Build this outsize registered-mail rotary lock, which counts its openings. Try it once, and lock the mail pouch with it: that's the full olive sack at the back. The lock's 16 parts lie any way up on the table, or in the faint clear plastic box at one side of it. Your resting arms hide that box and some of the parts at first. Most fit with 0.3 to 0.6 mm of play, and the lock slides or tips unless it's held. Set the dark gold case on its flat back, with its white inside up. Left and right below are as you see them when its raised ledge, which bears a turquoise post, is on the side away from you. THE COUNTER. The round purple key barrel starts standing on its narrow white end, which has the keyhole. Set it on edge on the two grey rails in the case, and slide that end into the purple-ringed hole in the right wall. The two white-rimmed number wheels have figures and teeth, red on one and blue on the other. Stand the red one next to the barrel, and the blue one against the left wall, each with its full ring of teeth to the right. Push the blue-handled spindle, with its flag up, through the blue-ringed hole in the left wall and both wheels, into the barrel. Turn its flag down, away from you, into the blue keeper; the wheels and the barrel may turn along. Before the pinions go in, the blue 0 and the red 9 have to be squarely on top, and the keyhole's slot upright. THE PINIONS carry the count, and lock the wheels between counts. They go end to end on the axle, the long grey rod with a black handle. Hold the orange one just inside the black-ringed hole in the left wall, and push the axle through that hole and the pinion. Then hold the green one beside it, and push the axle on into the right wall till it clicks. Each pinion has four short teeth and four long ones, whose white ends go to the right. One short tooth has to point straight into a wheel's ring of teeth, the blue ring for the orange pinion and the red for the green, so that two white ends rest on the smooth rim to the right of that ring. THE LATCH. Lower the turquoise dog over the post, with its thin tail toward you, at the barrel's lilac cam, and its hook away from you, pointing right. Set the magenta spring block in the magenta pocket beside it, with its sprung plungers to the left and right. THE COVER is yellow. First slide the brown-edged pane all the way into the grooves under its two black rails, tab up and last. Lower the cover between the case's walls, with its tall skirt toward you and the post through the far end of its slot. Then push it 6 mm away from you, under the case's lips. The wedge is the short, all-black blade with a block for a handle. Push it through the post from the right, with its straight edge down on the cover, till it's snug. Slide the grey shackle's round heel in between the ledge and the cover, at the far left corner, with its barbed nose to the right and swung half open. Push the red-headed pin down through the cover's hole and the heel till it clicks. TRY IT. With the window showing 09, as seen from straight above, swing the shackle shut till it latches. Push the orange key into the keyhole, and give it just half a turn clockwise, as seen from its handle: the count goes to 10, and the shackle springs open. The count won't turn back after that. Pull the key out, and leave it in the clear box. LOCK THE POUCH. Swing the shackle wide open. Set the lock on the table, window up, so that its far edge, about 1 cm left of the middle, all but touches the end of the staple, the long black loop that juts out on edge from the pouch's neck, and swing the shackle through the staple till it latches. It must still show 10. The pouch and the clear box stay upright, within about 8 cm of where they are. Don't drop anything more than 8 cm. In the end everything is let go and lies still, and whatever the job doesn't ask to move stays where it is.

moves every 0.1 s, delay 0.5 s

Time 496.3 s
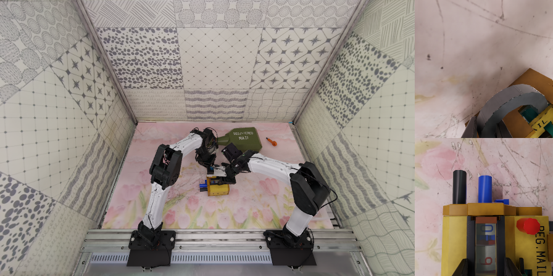C551 R512704340449586496492500600034 L503714363534592480580461455018

R510514495497501493490 L486503501500492505500
R510514495497501493490 L486503500500493505500
R510514495497501493490 L486503500500494505500
R510514495497501494490 L486503500500494505500
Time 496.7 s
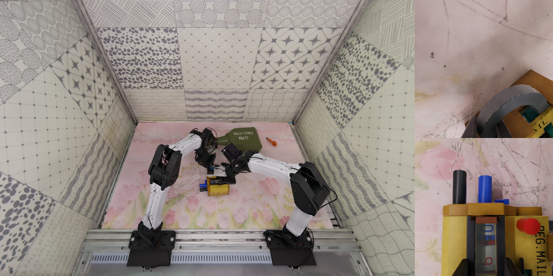C551 R512704340449586496492500600034 L503714363535592482582461459018

R510514496496501494490 L486503499500495505500
R510514496496501494490 L489503499500496505500
R510514495497501493490 L490503499500497505500
R510514495497501493490 L492503499500498504500
